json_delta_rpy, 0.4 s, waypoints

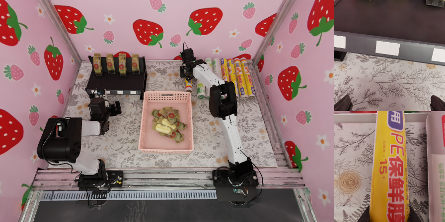R 598 -127 54, 59 -3 -80, -4 -100 1, 39. L 378 318 61, 85 9 -52, 11 -99 1, 94. Camera -167 -3 889, 51 1 -86, -1 -100 -1

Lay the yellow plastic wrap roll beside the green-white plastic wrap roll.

{"right": {"position": {"x": 0.6, "y": -0.6, "z": 1.4}, "rotation": {"roll": 0.0, "pitch": -0.7, "yaw": -0.3}, "grip": 0.36}, "left": {"position": {"x": 0.1, "y": 0.0, "z": 0.1}}}
